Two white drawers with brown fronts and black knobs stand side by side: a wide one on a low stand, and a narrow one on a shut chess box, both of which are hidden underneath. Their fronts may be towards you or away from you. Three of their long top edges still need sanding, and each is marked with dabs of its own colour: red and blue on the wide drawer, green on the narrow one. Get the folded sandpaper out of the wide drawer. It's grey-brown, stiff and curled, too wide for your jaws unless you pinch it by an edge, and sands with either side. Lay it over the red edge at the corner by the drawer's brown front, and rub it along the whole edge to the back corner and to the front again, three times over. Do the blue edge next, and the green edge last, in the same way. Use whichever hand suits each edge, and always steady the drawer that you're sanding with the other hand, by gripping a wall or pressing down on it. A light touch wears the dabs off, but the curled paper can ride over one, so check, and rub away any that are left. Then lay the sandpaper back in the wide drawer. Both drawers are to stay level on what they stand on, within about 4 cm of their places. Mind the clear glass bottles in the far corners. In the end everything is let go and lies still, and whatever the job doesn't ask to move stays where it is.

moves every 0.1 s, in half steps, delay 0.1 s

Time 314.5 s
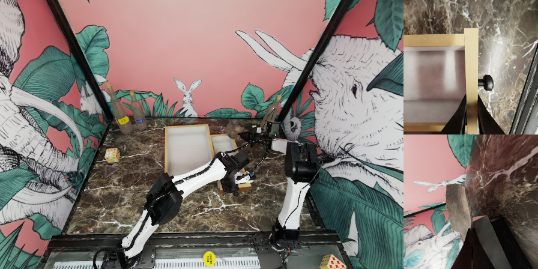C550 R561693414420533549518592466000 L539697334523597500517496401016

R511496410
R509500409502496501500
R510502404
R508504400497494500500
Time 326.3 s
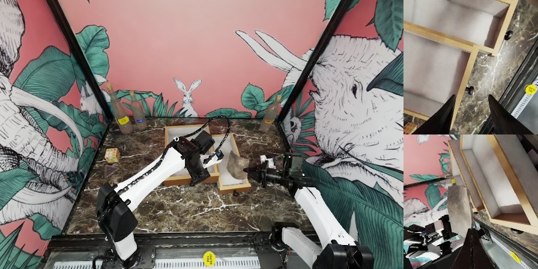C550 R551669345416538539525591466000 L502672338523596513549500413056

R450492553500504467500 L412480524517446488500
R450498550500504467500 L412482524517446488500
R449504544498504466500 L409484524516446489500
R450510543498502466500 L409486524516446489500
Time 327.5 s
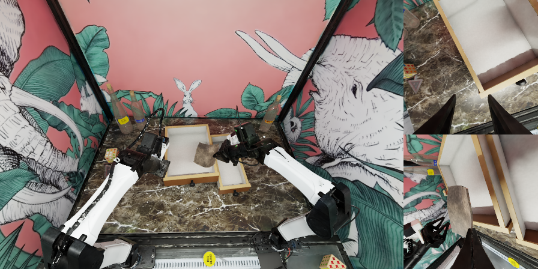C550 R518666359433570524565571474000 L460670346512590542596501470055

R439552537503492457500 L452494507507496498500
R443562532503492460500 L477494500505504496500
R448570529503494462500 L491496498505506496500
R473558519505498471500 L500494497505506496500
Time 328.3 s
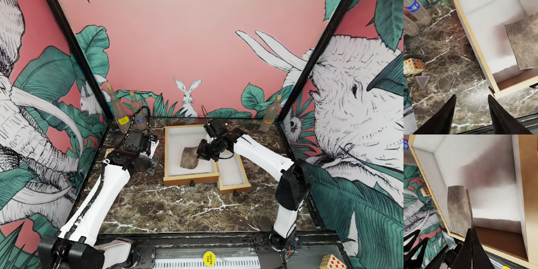C550 R502678364449584516582554481000 L452670347511589545597501475055

R491552516507502490500 L499496502
R496550515508504493500
R499554512506504492500
R500556510506504492500
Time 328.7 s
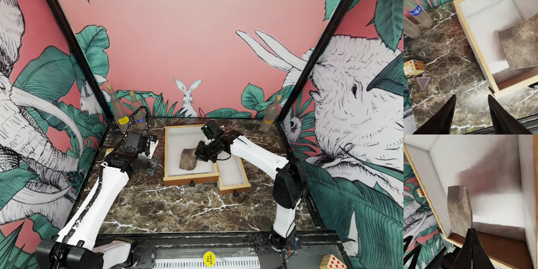C550 R501682365450585516583553482000 L452670347512588547597501474055

R499550512506504492500
R499546512506504492500
R499546512506504492500
R500550510506504492500
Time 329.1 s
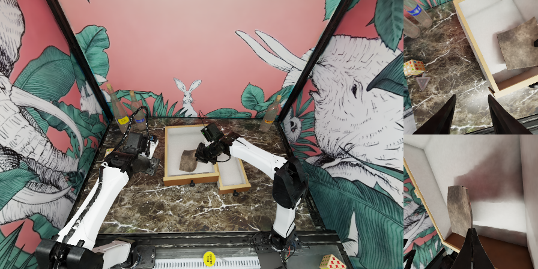C550 R501685365449585516583553482000 L452670347512588547597501474055

R501550508504504491500
R501544508504504491500
R500536510506504492500
R501536508504504491500
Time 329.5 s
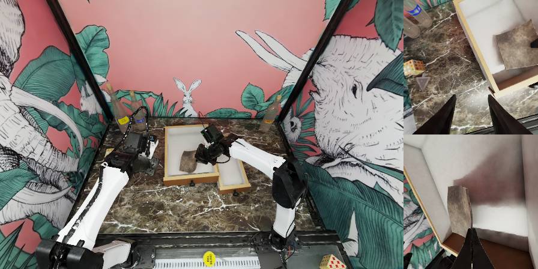C550 R500686365449585516583553482000 L452670347512588546597501474055

R502536507504504491500
R502534507504504491500
R502530507503504492500
R501520506502502494500
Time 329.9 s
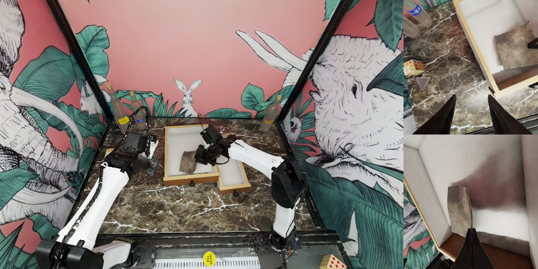C550 R501689366451586518584551482000 L452670347512588546597501474055

R501506506
hold
hold
hold
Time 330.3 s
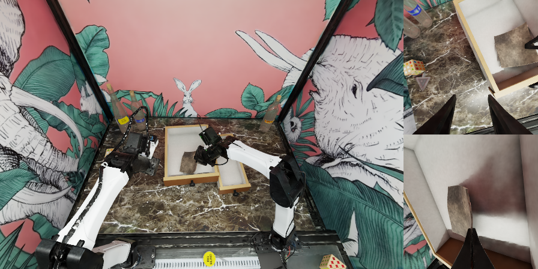C550 R501691367453586519585550482000 L452670347512588546597501474055

hold
R501500498499500502522
R501500498499500502522
R501500498499500502515
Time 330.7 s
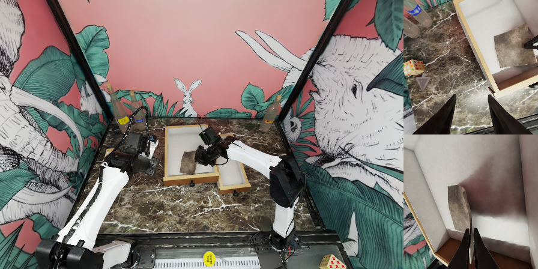C550 R501691367453586519585550482014 L452670347512588546597501474055

hold
hold
hold
R502494497
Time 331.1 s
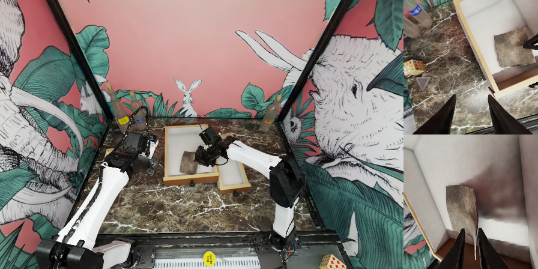C550 R501691366453586519585550482021 L452670347512588546597501474055

R504488498
R511472496
R519458492
R527438488
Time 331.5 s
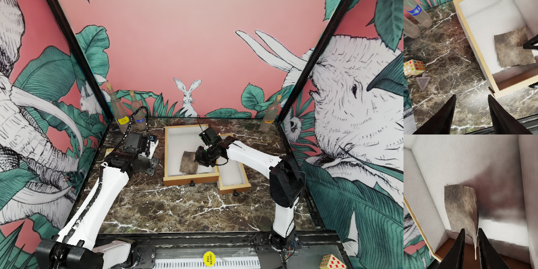C550 R501692366454587518585549482021 L452670347512588547597501474055

R531416489
R527398491505500504523
R519390495506498505523
R512404494505498504518
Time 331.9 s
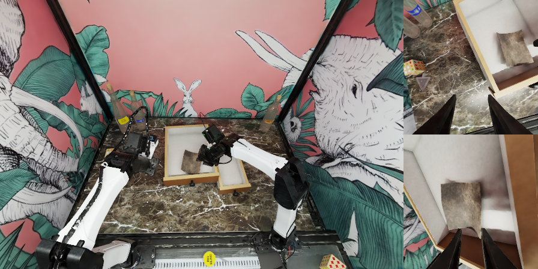C550 R505685365455587518585548480038 L452670347512588547597501474055

R512426491503498502506
R512450491
R512460491
R508460496505498504500
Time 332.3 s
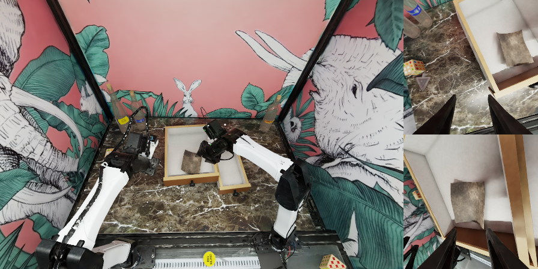C550 R505679364455588517586548480049 L452670347512588547597501474055

R506458499506498505500
R504456501506498505500
R504456501506498505500
R503460502506498505500
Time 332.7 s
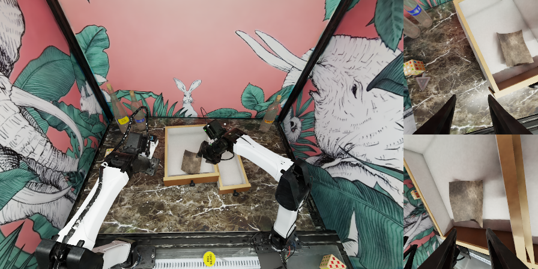C550 R506679364455588517586547480049 L452670347512588547597501474055

R503472500505498504500
R501488498
hold
R498506499
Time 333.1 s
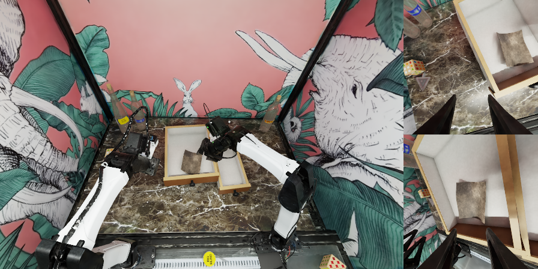C550 R506673364453586519585550482049 L452670347512588547597501474055

R499506502
R498506503
R498504503
R498504503
R499506502
R499508502
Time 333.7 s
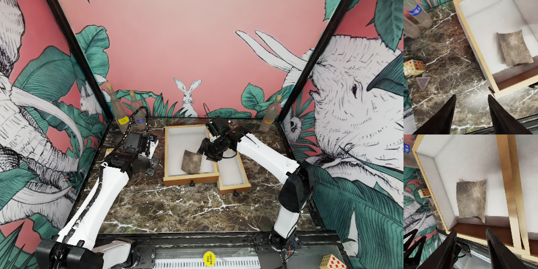C550 R506673364453586519585550482049 L452670347512588547597501474055

R500508500
R500508500
R500508500
R500508500
R500508500
R500508500
R500506500
R500504500
hold
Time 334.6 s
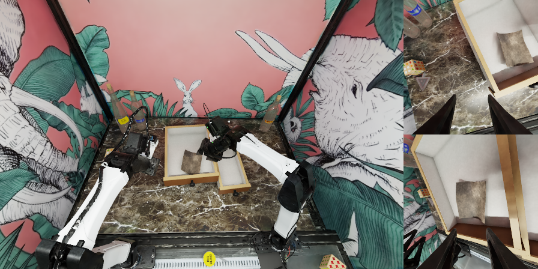C550 R506674364453586519585550482049 L452670347512588546597501474055

hold
hold
hold
hold
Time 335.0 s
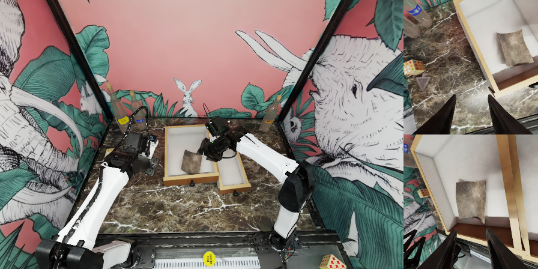C550 R506674364453586519585550482049 L452670347512588546597501474055

hold
hold
hold
hold
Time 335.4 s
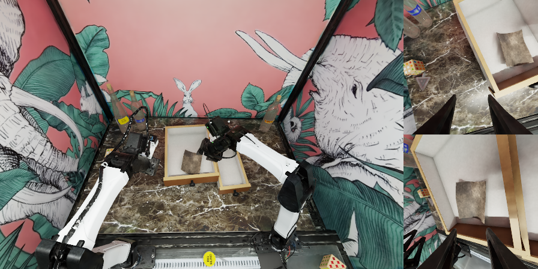C550 R506674364453586519585550482049 L452670347512588546597501474055

hold
hold
hold
hold
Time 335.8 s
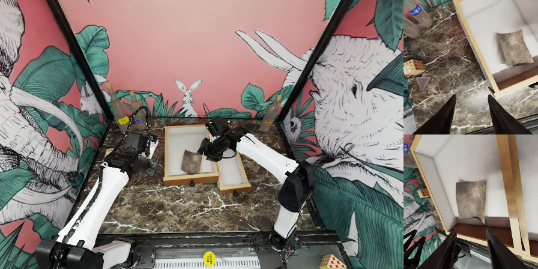C550 R506674364453586519585550482049 L452670347512588546597501474055

done
